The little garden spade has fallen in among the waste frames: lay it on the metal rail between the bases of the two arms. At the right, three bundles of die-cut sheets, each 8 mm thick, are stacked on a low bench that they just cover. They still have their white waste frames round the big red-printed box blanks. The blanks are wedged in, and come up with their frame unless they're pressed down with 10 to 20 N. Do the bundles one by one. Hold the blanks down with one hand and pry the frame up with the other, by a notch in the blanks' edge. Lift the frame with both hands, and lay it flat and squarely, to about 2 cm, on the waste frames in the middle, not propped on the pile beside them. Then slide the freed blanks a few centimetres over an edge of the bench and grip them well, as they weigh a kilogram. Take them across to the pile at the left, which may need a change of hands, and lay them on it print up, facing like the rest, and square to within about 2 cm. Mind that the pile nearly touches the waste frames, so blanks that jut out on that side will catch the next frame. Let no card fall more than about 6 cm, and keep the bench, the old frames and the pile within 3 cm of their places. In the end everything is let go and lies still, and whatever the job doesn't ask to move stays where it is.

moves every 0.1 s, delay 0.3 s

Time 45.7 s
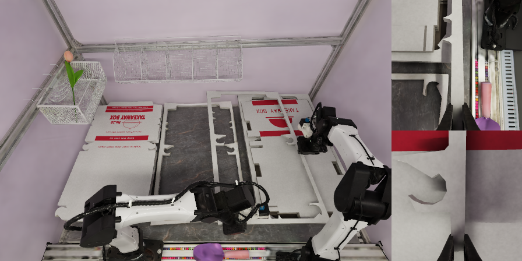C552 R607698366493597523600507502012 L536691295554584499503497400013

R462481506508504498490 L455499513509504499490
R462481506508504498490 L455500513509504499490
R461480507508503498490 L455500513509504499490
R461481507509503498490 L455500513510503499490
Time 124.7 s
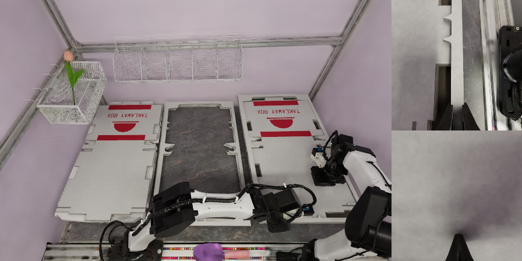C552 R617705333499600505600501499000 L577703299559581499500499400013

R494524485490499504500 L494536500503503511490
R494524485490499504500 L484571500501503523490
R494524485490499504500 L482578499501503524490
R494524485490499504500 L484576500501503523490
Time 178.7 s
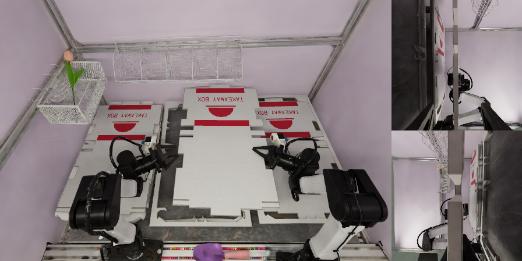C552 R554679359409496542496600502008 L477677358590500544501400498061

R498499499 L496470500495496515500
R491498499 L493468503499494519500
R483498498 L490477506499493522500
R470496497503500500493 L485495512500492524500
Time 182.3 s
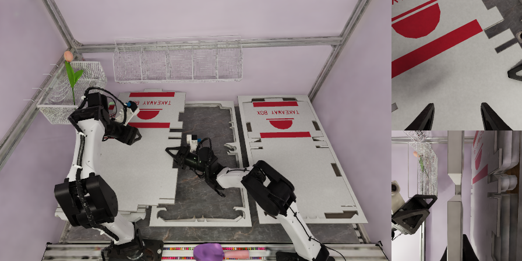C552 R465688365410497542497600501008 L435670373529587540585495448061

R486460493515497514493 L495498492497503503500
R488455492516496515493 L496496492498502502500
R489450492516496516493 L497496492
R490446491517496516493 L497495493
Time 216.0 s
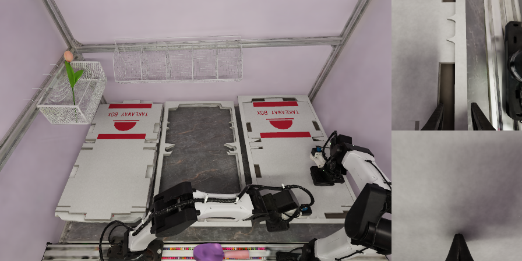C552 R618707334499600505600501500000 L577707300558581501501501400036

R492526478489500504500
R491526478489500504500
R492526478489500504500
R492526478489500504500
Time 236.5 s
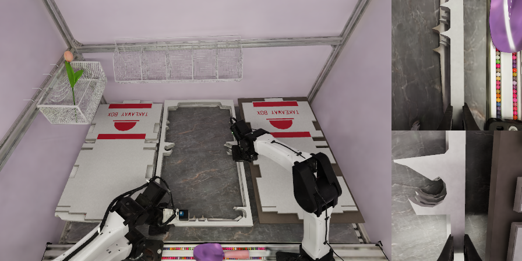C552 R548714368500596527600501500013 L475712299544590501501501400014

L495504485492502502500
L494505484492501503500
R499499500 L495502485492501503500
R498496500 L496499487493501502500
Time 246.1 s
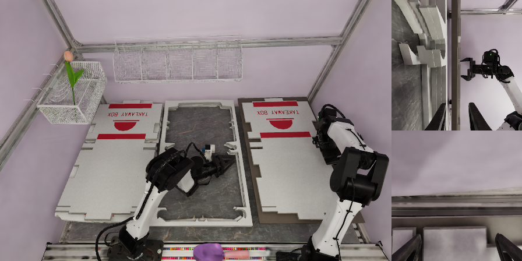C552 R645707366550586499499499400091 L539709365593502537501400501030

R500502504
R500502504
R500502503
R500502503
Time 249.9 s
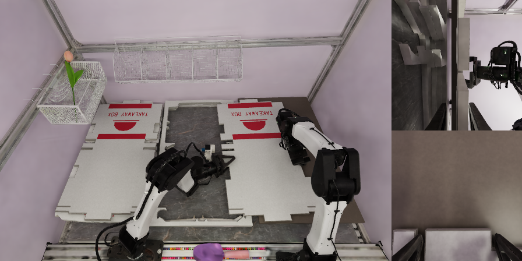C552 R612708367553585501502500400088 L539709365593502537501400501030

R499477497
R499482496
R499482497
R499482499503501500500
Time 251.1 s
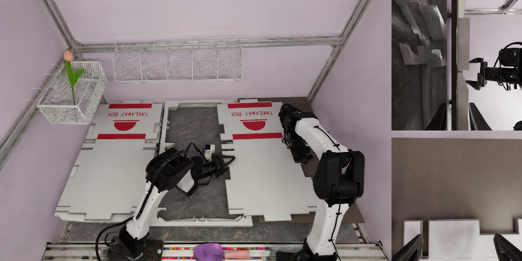C552 R611701366550586500501499400087 L539709365593502537501400501030

R500502501
R500502501
R500502501
R500502501
R500502501
R500502501
R500502500
R500502500
R500502500
R500502500
R500502500
R500502500
R500502500 L501500499
R500502500 L502499499
R500502500 L502499498500499500500
R500502500 L504498497
R500502500 L504498496500498500500
R500502500 L504497497
L502496498500498500470
L501495500501499499470
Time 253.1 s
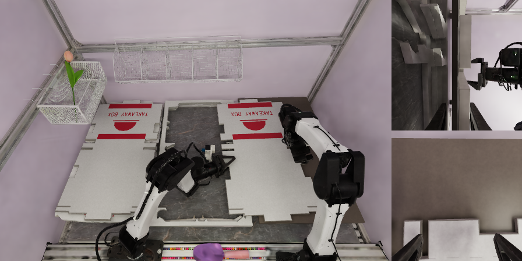C552 R611701365550586500501499400087 L539709364593502538502400501030

L501496500501499500488
L501501500499499501494
L501500500499499501494
L501500500499499501494
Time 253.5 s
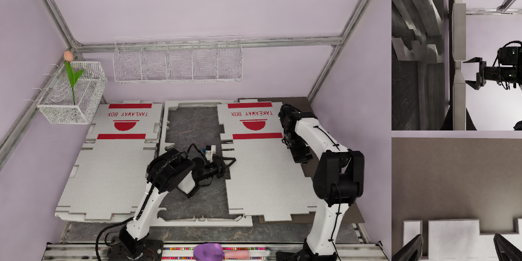C552 R611701366550586500501499400087 L540708364592501539501400500007

R502498499502500501493 L501497500500499500494
R504496499504500503493 L501494500
R508490499508499507490 L500486500501499499494
R512480499513498511493 L500478500503500497494
R514469501518497515490 L499471500504500496494
R514463504521495516493 L499464501505500494494
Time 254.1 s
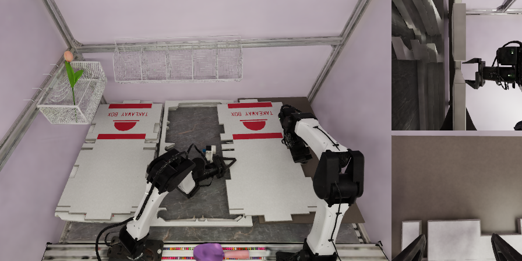C552 R611702366550587500501500400081 L540708363592501539501400500007

R511465506522494517489 L499456500507500492494
R509470506521492517493 L499450501508500490494
R508471506521492517490 L499443501510501488494
R508470506522492517493 L499437502511501486494
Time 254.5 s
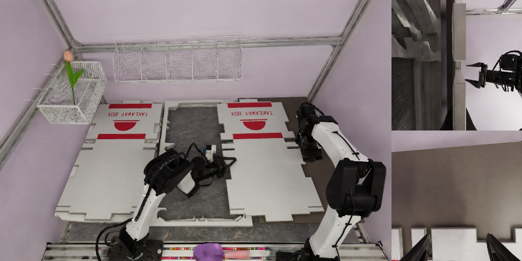C552 R618697364538592511498513401067 L540706363592503539503400500007

R508467508523492517489 L499430502512501485494
R507466508524491517493 L499423501514501483494
R501472509519492512493 L499426502514501482494
R500473508518491511500 L499421502515501480494
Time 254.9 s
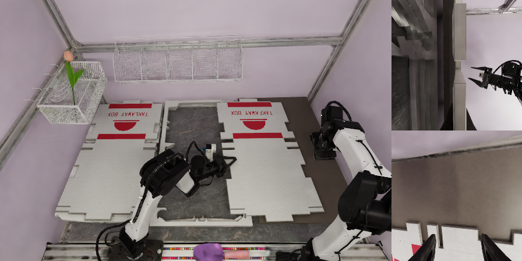C552 R623691362522594527496528404054 L540704362592506540506400501007

R496477508514492507500 L500423502515501480494
R495480506512493504500 L499424502515501480494
R496482504509495501500 L499425502516501479494
R496484504508496500500 L499426502516501479494
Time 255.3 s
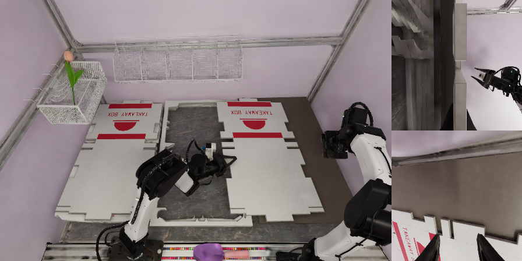C552 R627686363509591540493541409046 L540702362592507540508400501007

R498484504507497499500 L499426502516501479494
R499484504507497499500 L500426502516501479494
R500486503506498499500 L500428502516501480494
R505484502509498503500 L500423501519501479494
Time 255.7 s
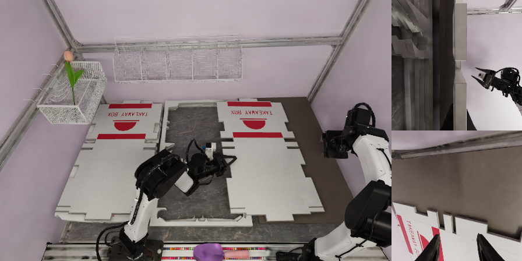C552 R626685363505590543494543410046 L540702362592508540508400502007

R505491501507499504500 L500427501520501481494
R505493500506499505500 L500429501522501481494
R502494501505498505500 L500429501524500482494
R500496502504498504500 L500430500525500482494
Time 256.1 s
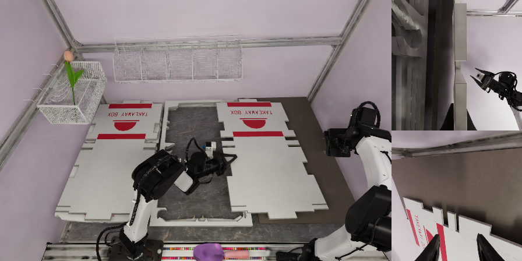C552 R626681364504587549496549413046 L540699362592507539505400506007

R500497502503499503500 L500431500525500482494
R498498502 L500431501525500482494
R498499501 L500432501525500482494
L500432500525500482494
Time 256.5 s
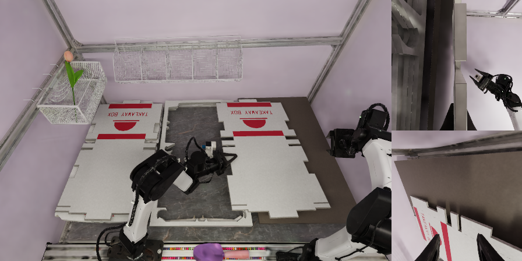C552 R628679364499584554494554416046 L540697362592507540504400508007

L500432501525500482494
L500433500525500482494
L500433500525500482494
L499434500525500482494
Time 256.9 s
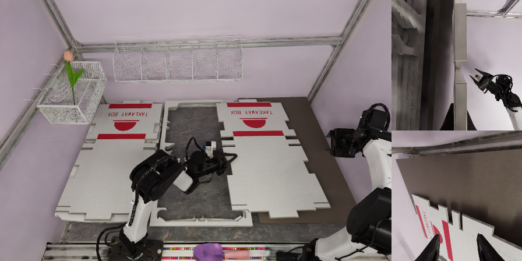C552 R628678364498584555494555417046 L540697362592507540504400508007

L499436499524500482494
L498438498523500482494
L497441497522500482494
L496445497520501482494
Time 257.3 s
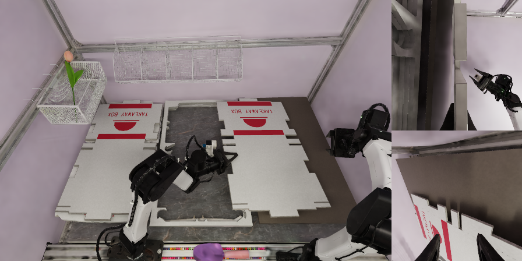C552 R628678364498583555494555417046 L540696363592507540504400507007

L496447496519501483494
L496448496519500483494
L496448497519500483494
L495448497519499483494
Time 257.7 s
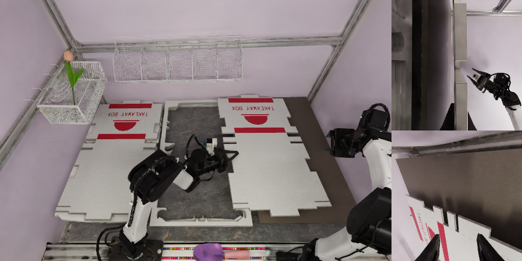C552 R628678364498583555494555417046 L541693363592505539504400504007

L495448498519499483494
L489448497519500483494
L483449497518502484494
R499501501 L469449495518504486494
R498501503501499500500 L457450492517506487494
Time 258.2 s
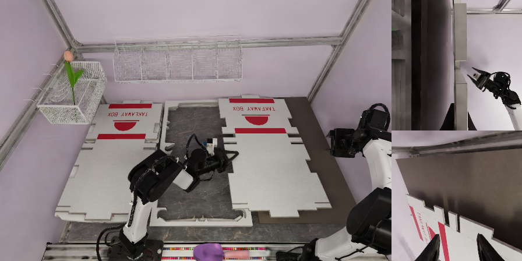C552 R628678364498583555494555417046 L541693363592505538504400504007

R498501503 L461454489517505488494
R495501508504498502500 L461459487515505489494
R491502514508496504500 L461466485514505491494
R489502516509496504500 L462471482512506492494
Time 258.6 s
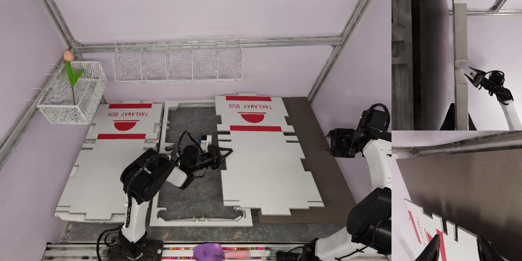C552 R628679364498583555494555417046 L533690365593503536502400502008

R485501521513494506500 L460473482511506493494
R482497526516493507500 L459475485510504493494
R482496527517493507500 L461478485510504494494
R479494527518492507500 L459482487509503496494
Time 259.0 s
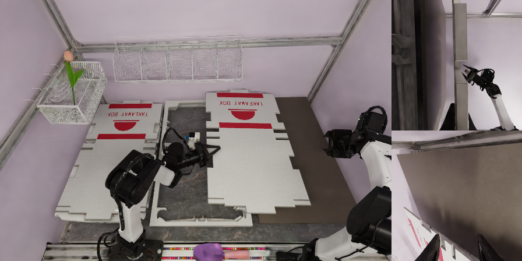C552 R626681366494580559494559419046 L520685365594502535501400502008

R475492527519491508500 L458486487507503497494
R475492525518490507500 L462491486505503498494
R471489523520488508500 L465497486503503499494
R467487523523486509500 L469504487500503500494
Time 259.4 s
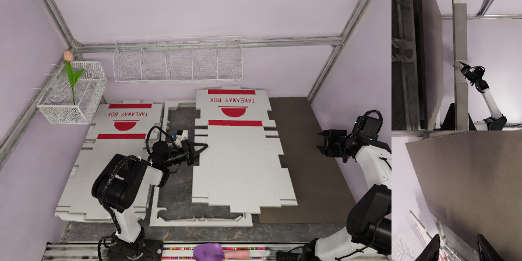C552 R623682371487573567494567426046 L509681365594499534499400500008

R462487518524484510500 L479511488497502501494
R459484515525482510500 L489515489495502501494
R458480509526480509500 L497518491494500500494
R457477504526479508500 L499521494493499500494
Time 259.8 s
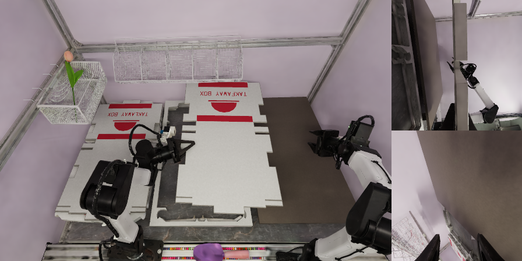C552 R615684376473558577494578438046 L495674364595495532498400492008

R455478496525478507500 L499523496492498500494
R454478491525477507500 L499522498492497500494
R454478483525476506500 L498522500492496500494
R454478478524475505500 L498520501492496500494
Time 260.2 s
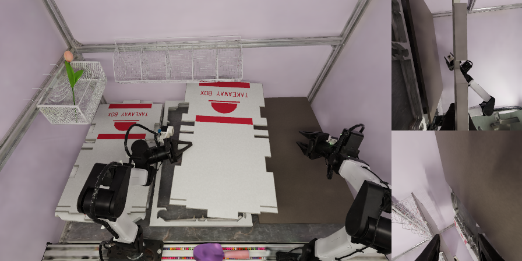C552 R604684377456539580494588453046 L493673362596495528498401490008

R466479484519481503500 L499516504494496500494
R468480480518481502500 L499511505496497500494
R467483475518480501500 L499507505498498500494
R470489476515482501500 L499503502
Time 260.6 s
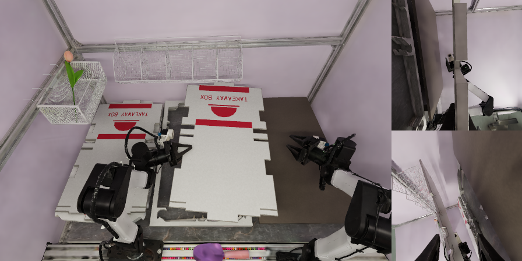C552 R594683372440523576494594467046 L493675360596496528498400494008

R469491473514481501500 L501499498
R472490473514482500500 L502498496502503500494
R473494471512482500500 L502497495502503500494
R478495477509485499500 L501497496502503500494
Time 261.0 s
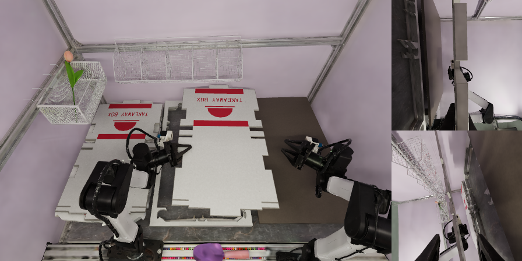C552 R585681364427510567496598481046 L492679362594498534498400499008

R481496481508487499500 L501497496502502500494
R484498483507489499500 L501497497
R485499483506490499500 L501497498
R487500486505492499500 L500497499
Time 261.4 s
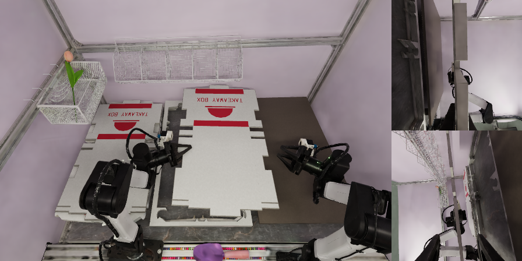C552 R579680356418504557497599490046 L492679362594498533498400499008

R488500489504493500500 L499497500
R489500490503493500500 L499497501
R490500492502494500500 L500497501
R491502492501494500500 L500497500
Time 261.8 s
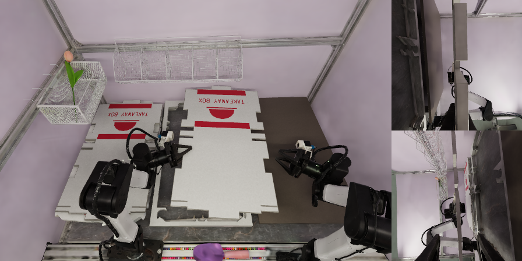C552 R576679352414502551499600495046 L493679361595498531498400499008

R490504492501494500500 L500497501
R492504494500495500500 L499497501
R493503496500496500500 L499497501
R495504499 L499497501
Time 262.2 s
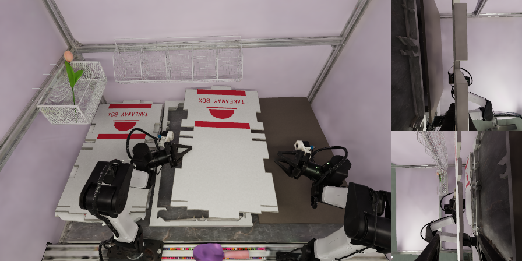C552 R575679349412500548499600498046 L493679361595498531498400499008

R495504499 L500497500
R495504499 L500497500
R495504500 L500497500
R496504500 L500497500
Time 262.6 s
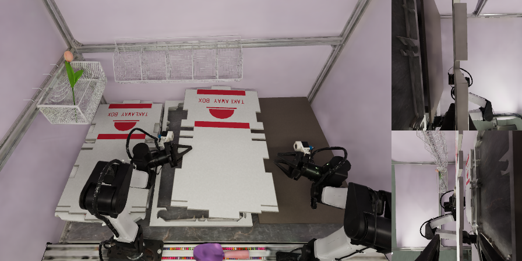C552 R574679348411500546500600499046 L493679361595498531498400499008

R498504500 L500497499
R500502501 L500497499
L500497499
L500497499
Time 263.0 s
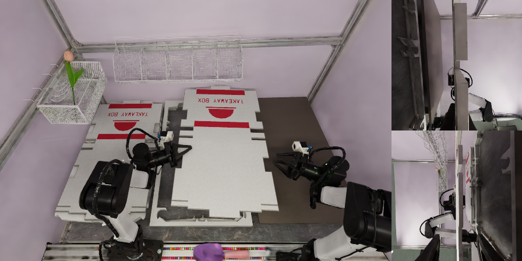C552 R573679348410500544500600499046 L493679362595498532498400499008

L500497499
L500497499
R497500503 L500497499
R495501505 L500497499
R488502510 L500497499
R485501514 L500498500
R481499518 L500498500
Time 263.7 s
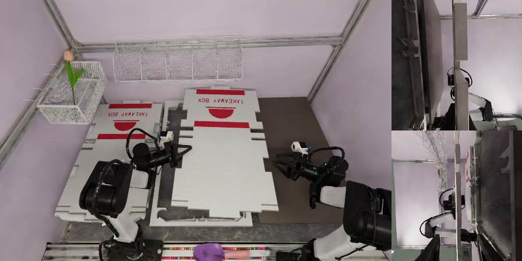C552 R572680348410500544499600498046 L493679362595498532498400499008

R480496521503503500500
R479496522503504500500
R480495522502504501500
R488494518502505501500
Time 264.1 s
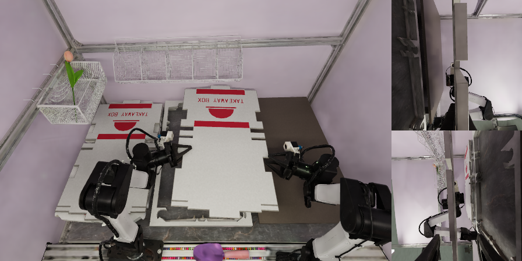C552 R565681350408501540499600496046 L493678361595498532498400498008

R490494517502505501500
R491494516502505501500
R490494516502504500500
R493494514502504500500
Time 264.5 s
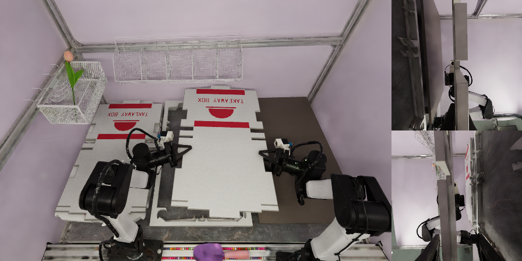C552 R558682353408500540499600496046 L493678361595498532498400498008

R496494513502504500500
R496497512501504500500
R497498511500504500500
R499498509500503500460
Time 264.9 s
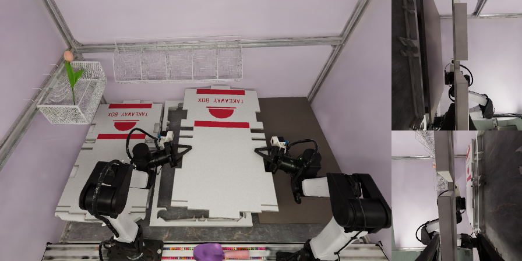C552 R554681355408499540498600498046 L493678361595498532498400498008

R501497508500503500460
R502497508501503500475
R502499507499503500493 L500497500
R502499507499503500493 L500497500
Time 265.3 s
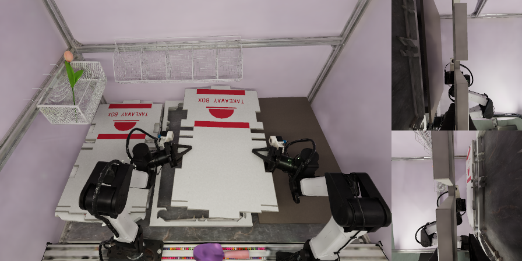C552 R553681356409499541498600498016 L493679361595498532498400498008

R502499507499503500493 L500497500
R502498506501503501493 L500497500502500500540
R502497505502503501493 L500497500502500500540
R502494505505503501493 L500502500500500500540
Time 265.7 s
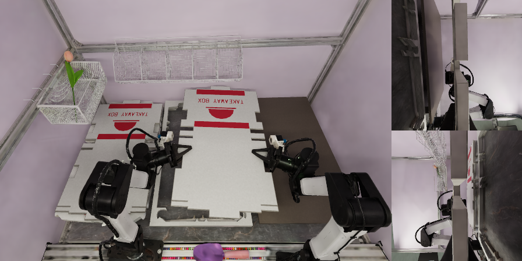C552 R553680357409499541498600499007 L493679361595498532498400499008

R502485503514503499493 L501511500496501501514
R502480503520503498493 L501513500496501501507
R502477502523503498494 L501517500494501501500
R502477502523503498494 L501517500494501501500
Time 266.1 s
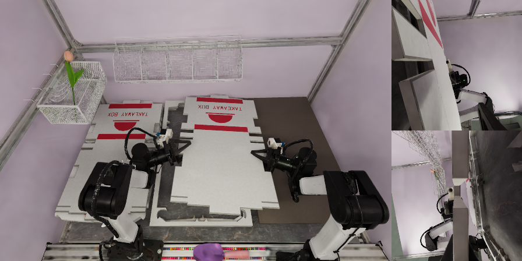C552 R553684357409502541495599485007 L492675362594495533497400492057

R502478502522503498494 L501518500493501501500
R502478502521503497494 L501520500492501501500
R502479501521503497494 L501520500491501501500
R502479501520503497494 L501521500491501501500
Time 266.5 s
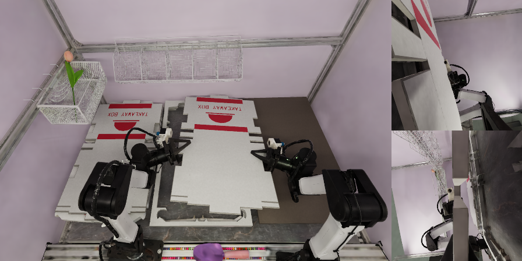C552 R553684358409501541494599486007 L492674362594493532497401489061

R502479501520503497494 L501521500490501502500
R502480501519502498494 L501520500490501502500
R502480501517502498494 L501518499490501501500
R502480501515502499494 L501517499491501501500
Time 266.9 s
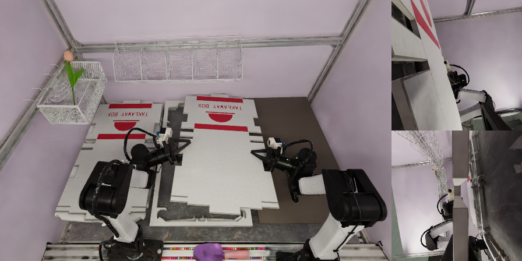C552 R553684358409500542495599488007 L492674362594493532497401487061

R501482500512501500494 L501516499492501501500
R501482500510500501494 L500512499493501501500
R500482500509500501494 L500510498493501501500
R500483499508499501493 L500510498494501501500
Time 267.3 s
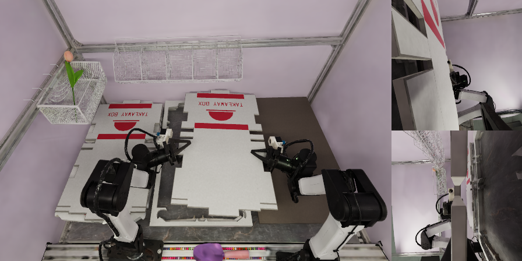C552 R553683358410499543497600496007 L492676362594494532497401489061

R500485499506499501493 L500509499494500501500
R499486497506498501493 L500508500494499501500
R497487494506496501493 L499507501495499501500
R496488493505495500493 L499505501497499500500
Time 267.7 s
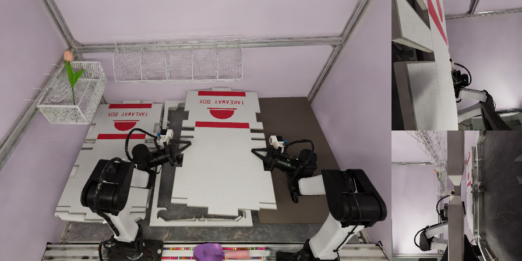C552 R553682359411498546497600499007 L493677362595494531497400491061

R497489494505495500493 L499502500
R498490495505496500493
R498490497505498500493
R499490499506499500493
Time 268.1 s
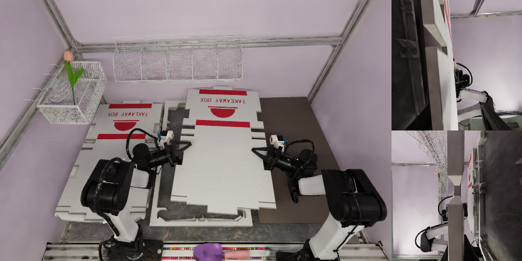C552 R553682359411497546497600499007 L493679362595496531498400495061

R500490501506501500493
R501491503505502500493
R501492503505501500493
R501493503504501500493
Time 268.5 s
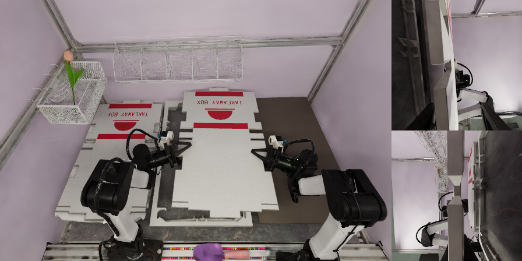C552 R553681357409497542496600499007 L493679361595497531498400496061

R501495503504501500493
R501496502503501500493
R501497501
R501498501 L492502498499498501500
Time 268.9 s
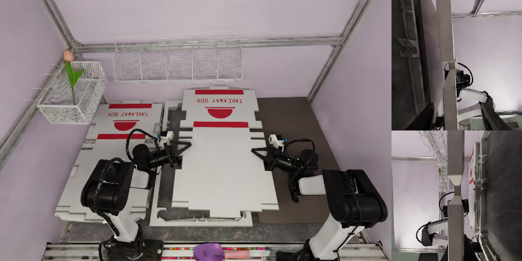C552 R553680358409496542496600501007 L493679361595496531498400495061

R500498501 L484502496498496501500
R501498501 L471501491497494502500
R501497501 L462497489498492502500
R501498501 L462495487499493502500
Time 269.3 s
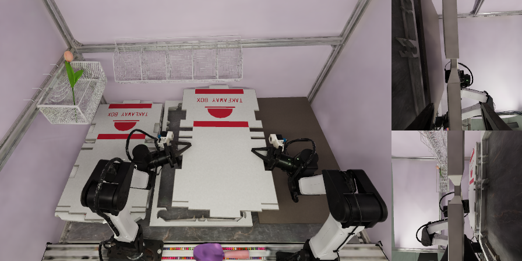C552 R553680358409496542496600502007 L492679361595497532498400496061

R500498500 L466488486499494506500
R500498500 L470481486498495509500
R500498499 L479482487498497509500
R499497499 L489480492497498511500
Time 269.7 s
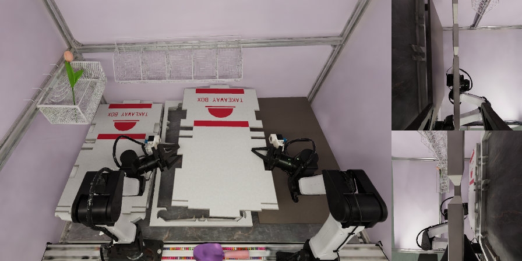C552 R553680358410496542496600502007 L480679359590499543499400499061

R498497499 L496480497494499512500
R498497499 L497471498494498514500
R491496499 L494468502498496519500
R485495499504501500493 L492475505498494522500
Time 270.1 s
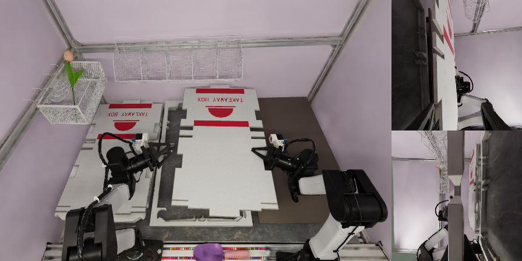C552 R553680358410496543496600502007 L473670356587504549507400494061

R471493500504501501493 L487494511499494524500
R461491499505500501493 L483508513501494525500
R456489500506499501493 L481518514502496526500
R455488502507499501493 L480518514503497526500
